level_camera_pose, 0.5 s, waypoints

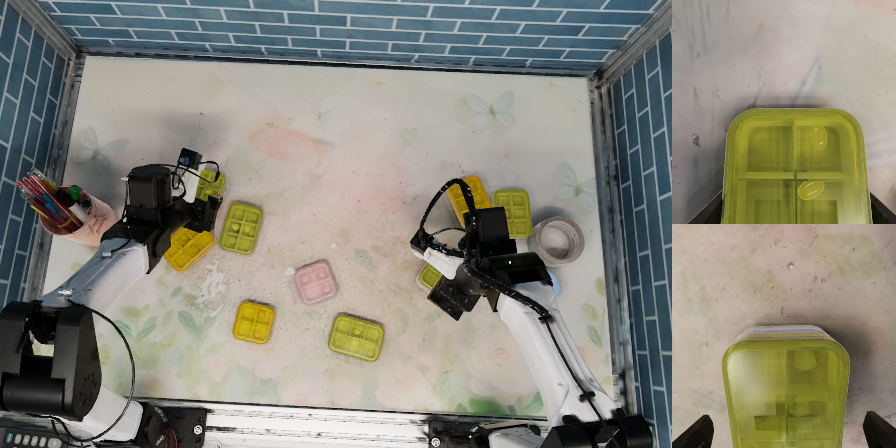R 214 888 106, -14 99 9, 59 1 81, 88. L -271 933 279, 21 80 56, 94 -2 -33, 71. Camera 948, 0 97 23, 100 0 0
R553722276486599509559501581088 L432733320521580556594498467071

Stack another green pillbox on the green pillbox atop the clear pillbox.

R556710283488599509570502571082 L443718316527579555590499457067
